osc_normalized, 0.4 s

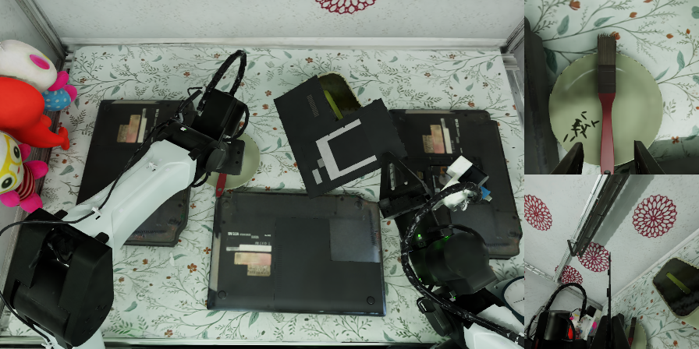R 311 -194 246, 97 25 8, 21 -53 -82, 2. L 413 85 87, 41 -10 -91, -23 -97 0, 41. Camera 54 23 821, 39 -2 -92, -5 -100 0

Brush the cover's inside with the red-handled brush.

[-0.113, 0.039, 0.083, -0.162, -0.047, 0.150, 1.00, 0.000, 0.000, 0.001, 0.000, -0.001, 0.000, 0.09]
